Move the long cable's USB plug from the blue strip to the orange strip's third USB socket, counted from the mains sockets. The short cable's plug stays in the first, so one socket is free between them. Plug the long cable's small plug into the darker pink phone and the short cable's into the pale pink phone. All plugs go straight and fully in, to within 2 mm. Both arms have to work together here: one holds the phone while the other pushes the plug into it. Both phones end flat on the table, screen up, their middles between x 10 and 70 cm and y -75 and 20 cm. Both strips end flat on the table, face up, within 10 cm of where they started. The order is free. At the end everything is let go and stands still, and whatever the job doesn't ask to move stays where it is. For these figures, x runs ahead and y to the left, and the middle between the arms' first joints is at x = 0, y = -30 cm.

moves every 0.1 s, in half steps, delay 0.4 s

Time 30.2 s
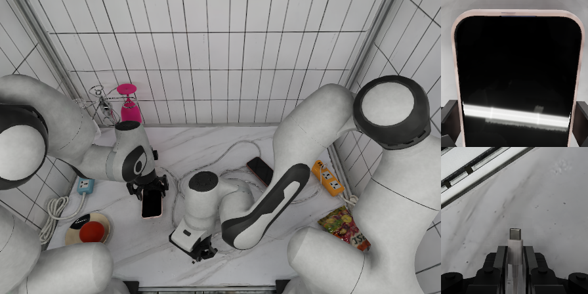C551 R478712312488596475417504555011e576582339 L433713365502599483599500514072e414560306

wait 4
R504496516501516497490 L506498503500492500490
R506494529499530494490 L513494507500482500490
R511492542497546490490 L521492509500474500490
R513492547496552488490 L526490511500470500490
R516492548498556488490 L529490512500470500490
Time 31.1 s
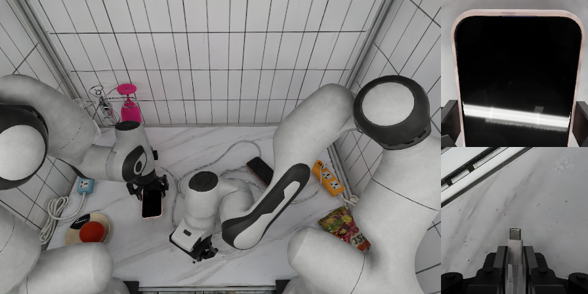C551 R478712312489596475417504555011e577582339 L433713365502599483599500514072e414560306

R515492546498556488490 L532492513498468501490
R515492546498556488490e505474470 L532492513498468501490
R514492544498558488490 L533492512498468501490
R513492547498558488490 L535492511498468501490
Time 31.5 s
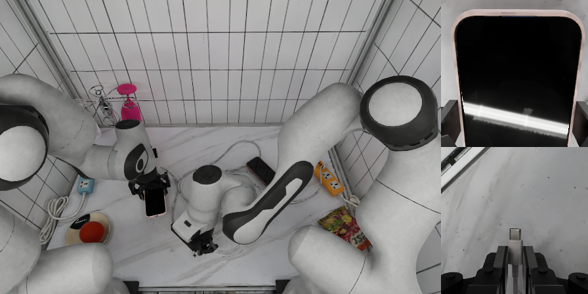C551 R479711318487596476429508570011e580581337 L435712367505599484597499526072e414560306

R513492547498558488490 L535492511498468501490
R513492547494558489490 L535492511498468501490
R513492547494558492490 L536494513498468501490
R511492546493558495490 L536494513498468501490
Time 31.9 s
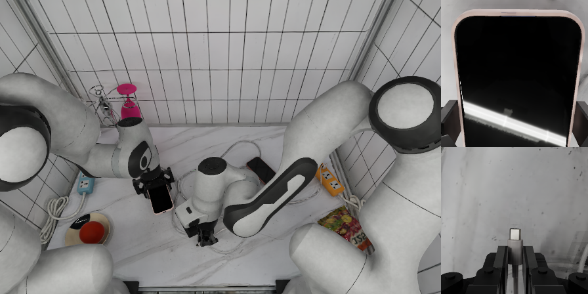C551 R482710324486596477450513586011e582579335 L439711369507599485592499540072e415560306

R511492546491558496490 L536494513500468500490
R509490547490558498490e516492483 L536494513500468500490
R507490548490560498490 L534492514500468500490
R507490548490560498490 L535494515500468500490
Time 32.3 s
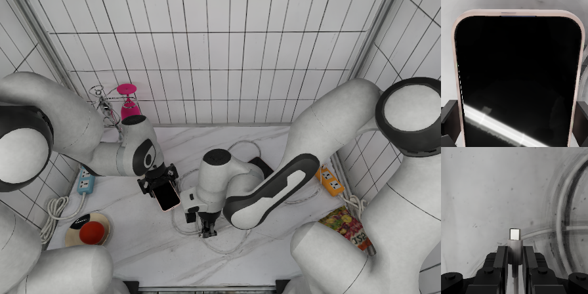C551 R484709331485596478475518595011e584578332 L444710371509599486584500554072e415560307

R506490546490560498490 L536494517500468500490
R506492546490558498490 L536494517502468499490
R506492546490558498490 L536494517503468501490
R505494547490560498490 L531496515503472501490
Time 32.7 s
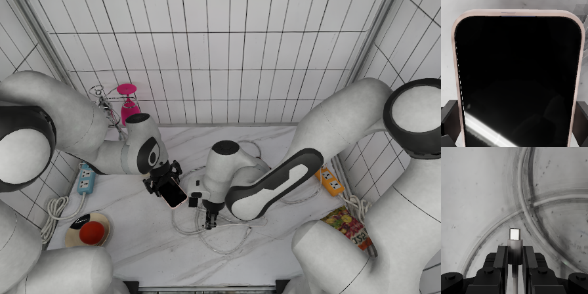C551 R487708337482596477498523597011e587577330 L448709372511598487576500565072e416561307

R502496546490560498490 L527496513503476501490
R491498552492552497490 L519498510503484501490
R483498554495540498490 L511500508502490499490
R478500552497532499490 L508500507502494499490
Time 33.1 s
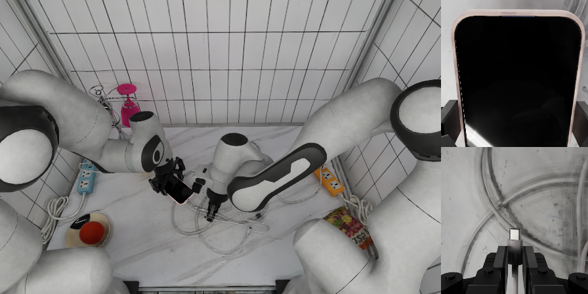C551 R488707343477595477524529593011e590577328 L452708374513598488566500575072e417561308

R477500542499522498490 L505500506
R471502531499516498490 L505500506
R470504525499512498490 L505500506
R471506522500508500490 L505500504
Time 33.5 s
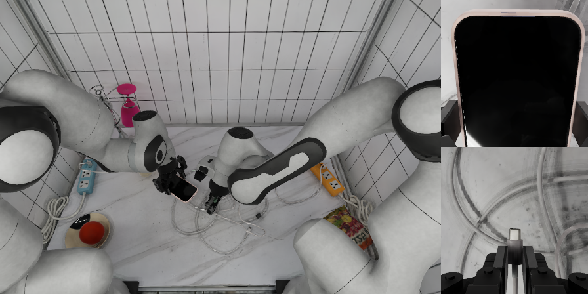C551 R488706350472593478546533582011e590577328 L455707375514598489559501581072e417561308

R474506520500508500490
R474504520500508500490
R475504518500508500490
R474504518500508500490
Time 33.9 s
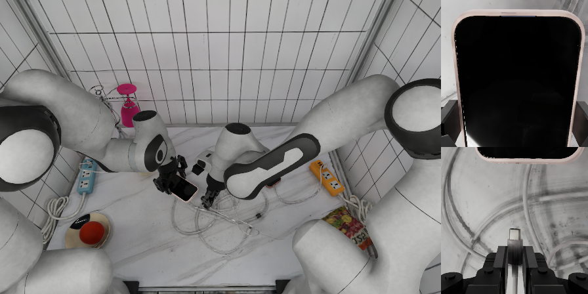C551 R485705354471593479550534580011e588577329 L456707375514598490558500582072e417561309

R478504514500506500490 L496500500
R483504511500506500490 L496500500
R489506508497506499490
R492506506497508499490
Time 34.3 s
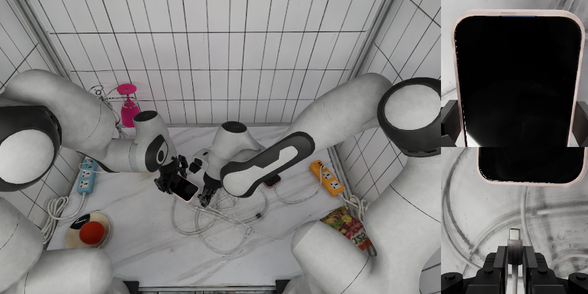C551 R483705356471594480551533580011e586578331 L456707376514598490557500582072e417561309

R492506506497508499490
R492506506497506499490
R493504504
R493502504
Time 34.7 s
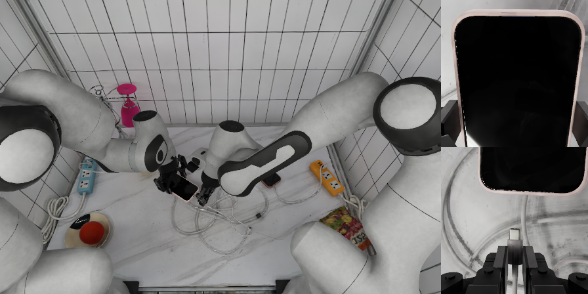C551 R482705357471594480551533580011e585578332 L456707376514598490557500582072e417561309

R496500502
hold
hold
hold
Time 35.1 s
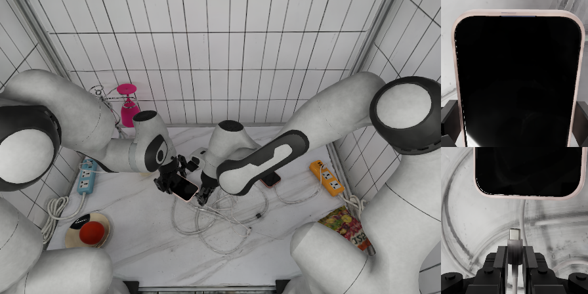C551 R481706357471593479552534578011e584578333 L456707376514598490557500582072e417561309

hold
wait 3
R500500504
R498500510500502500490
R498500513
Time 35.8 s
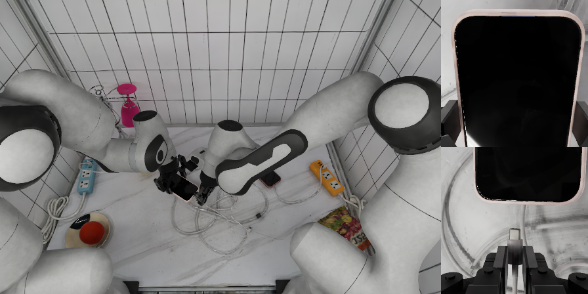C551 R480706357471593479553534578011e583578333 L456708376514598490557500582072e417561309

R495500516498502501490
R491500518
R490500516496502502490
R491500509
R493500504
R493500499
R493500499
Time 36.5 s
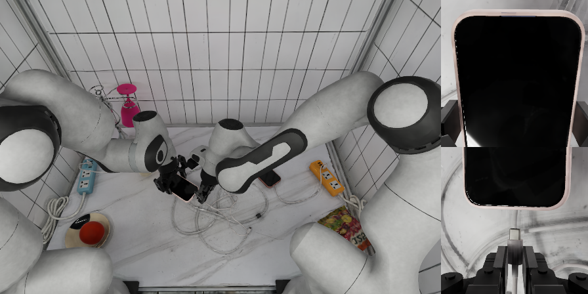C551 R480706360470593480554534577011e583578333 L456708376514598490557500582072e417561309

R493500499
R495500498
R496500497
R498500496
hold
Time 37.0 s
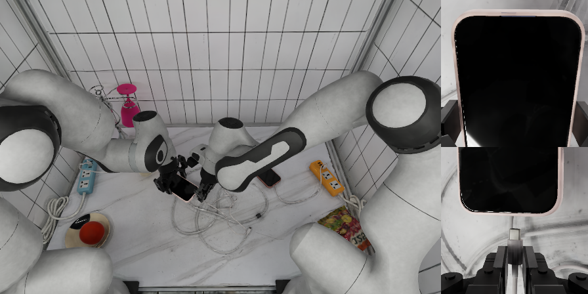C551 R480706361470593480555534576011e583579333 L456708376514598490557500582072e417561309

hold
hold
hold
hold
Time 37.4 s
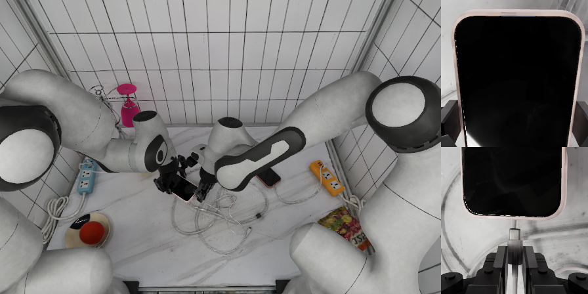C551 R479706361469593479555535576011e583579334 L456708376514598490557500582072e417561309

hold
R496502502
R493502504
R489502506
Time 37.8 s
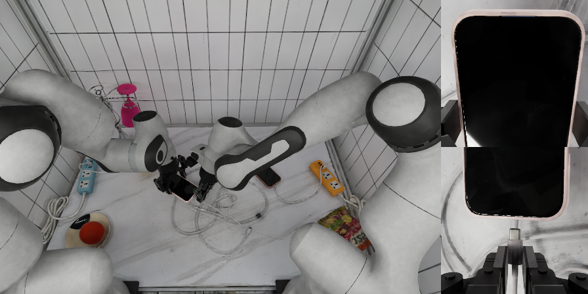C551 R479706360469593478554536576011e583580335 L456708376514598490558500582072e417561309

R488502507
R486500507
R486500507
R489500508
R490500507
R494500505
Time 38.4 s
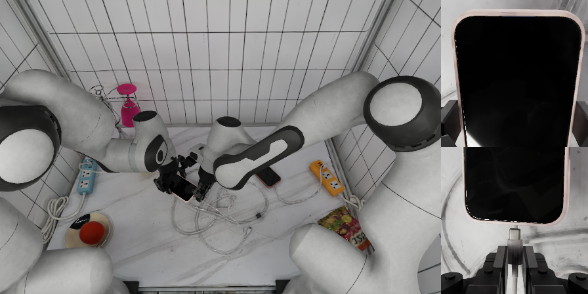C551 R478706361470593478554535577011e583580335 L456708376514598490558500582072e417561309

R496500505
R497500504
R497500504
R497500504
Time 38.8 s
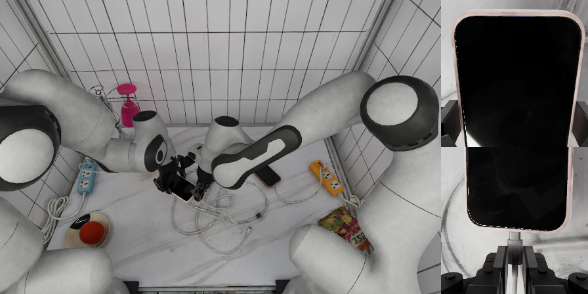C551 R477706361470593478553535577011e582580336 L456708376514598490557500582072e417561309

R497500504
R497500504
R497500504
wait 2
L504500498
L504500498
R496496509504500503490 L504500498
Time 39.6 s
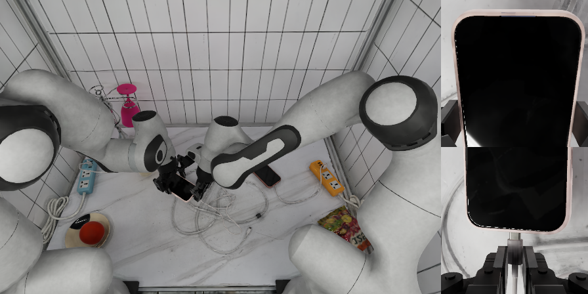C551 R477706362470593478554535576011e581581336 L455708376514599490557500582072e417561309

R491492514 L504500498
R485488519505500506490 L504500498
R477484526506500508490 L504500498
R470482529507500510490 L503500496
R465480532508500511490 L504502495
R460478535509500513490 L505502493
R455476539510500515490 L509504491
R450474542510500515490 L511506487
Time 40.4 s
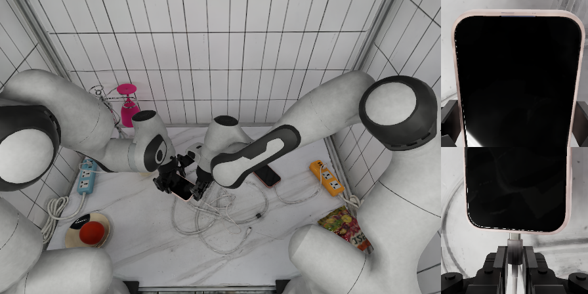C551 R476706362470593479554535576011e581581336 L455707376514599491557499582072e417561309

R447472546511500517490 L513506486
R450472542510500515490 L517506484
R449472545511500517490 L519508481
R447470546511500517490 L523508479
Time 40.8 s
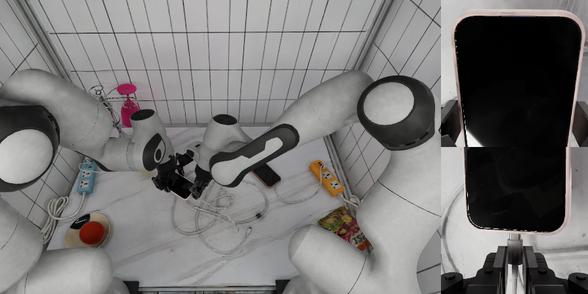C551 R475705364469593479554535576011e581581337 L454707378514599492557499582072e417561308

R445470547511500517490 L525508478496504500490
R442468549511500517490 L526510477495504498490
R441466551511500517490 L529510473495504498490
R439464552511500517490 L531510473493504499490
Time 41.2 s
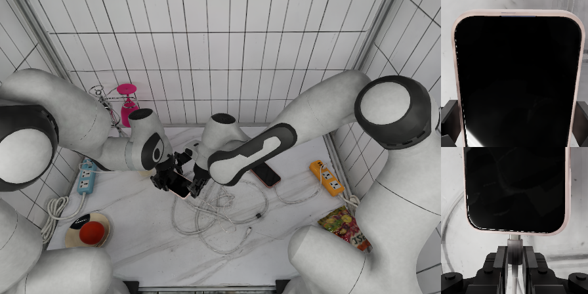C551 R474705365469593480554535577011e580581338 L452706379514599493556498583072e417561308

R442464549511500517490 L533510469493504499490
R444466548511500517490 L535510468493504499490
R447466546511500517490 L537510467492504497490
R449466545511500517490 L537512467492504497490
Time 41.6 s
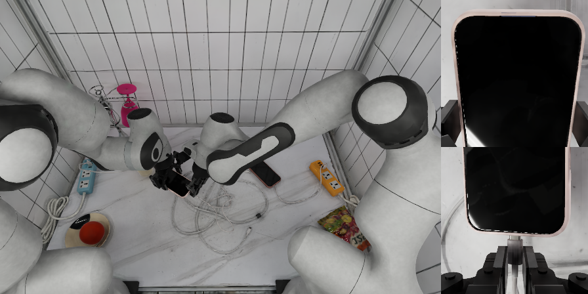C551 R473705366468593480554535577011e579582338 L451706380514599494556497583072e416561308

R452466541511500517490 L536512465492502497490
R452466541511500517490 L537512467492502497490
R452466541511500517490 L536512465492502497490
R452466541511500517490 L536512465492502497490
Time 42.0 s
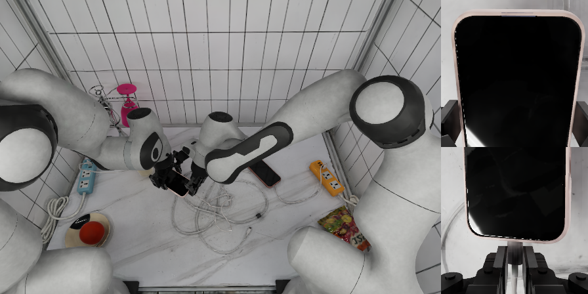C551 R472705367468593480553535577011e578582339 L451706380513599494556497583072e416561308

R452466541511500517490 L536512465492502497490
R452466541511500517490 L536512465492502497490
R463470533509500513490 L536512465492502497490
R475476522507500512490 L536512465492502497490
R487480514505500509490 L536512465492502497490
R497484504504500507490 L536512465492502497490
R507488496503500505490 L535512468492502497490
R512488493502500504490 L533510469492502497490
R516490492501500502490 L531510473492502497490
R513490495 L528508476492500497490
R515490494 L523508479492498497490
R517492493503500501490 L521508480492498497490
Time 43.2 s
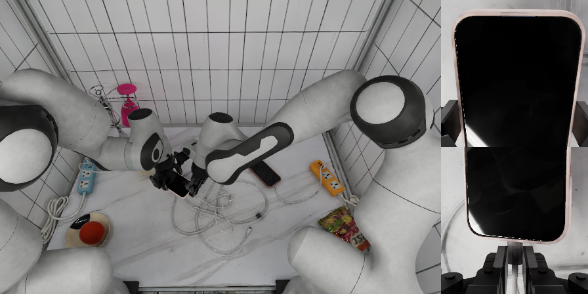C551 R472705365469593479553535577011e579582339 L452706379513599494557498582072e416561308

R519494490502500499490 L519508481492498497490
R521496489 L518508482493498499490
R524496485501500497490 L516508483495498498490
R523496488 L513506486495496498490
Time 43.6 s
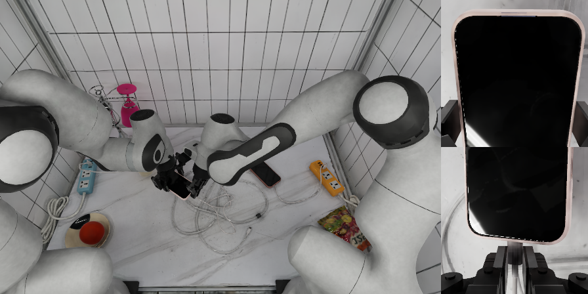C551 R473705364469593479554536576011e580582338 L453707378513599493558498581072e417561308

R520496492 L511506487495496498490
R517494493 L508502494
R514492497 L506502495
R514492497 L505500497
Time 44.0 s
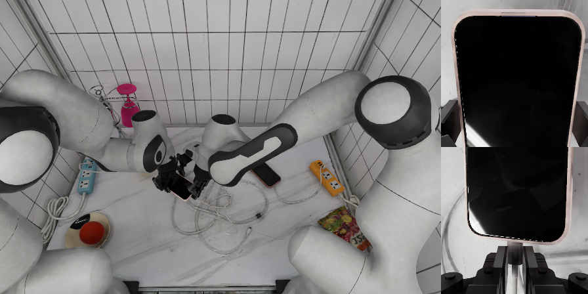C551 R474706363469593478554536576011e580582338 L455707377513599493559498581072e417561308

R513492500 L505500497
R513492500 L506500499
R513492500 L506500499
R513492500 L506500499
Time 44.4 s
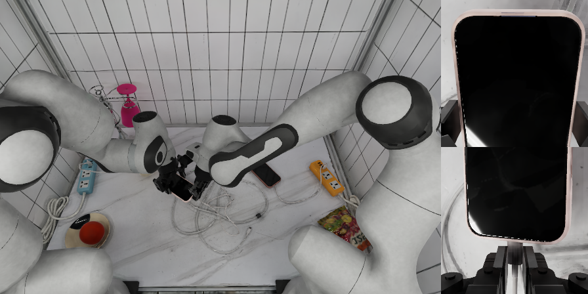C551 R475706362470593477554536576011e581582338 L455708376513599491558499582072e417561308

R515492499503500501540 L504500500
R517492498503500501540 L504500500
R517492498504500500540 L504500500
R512492493504500500540 L501498506
R518474491504498500540 L497498508
R528458485504496500540 L497498511
R546440471504504498539 L495498512
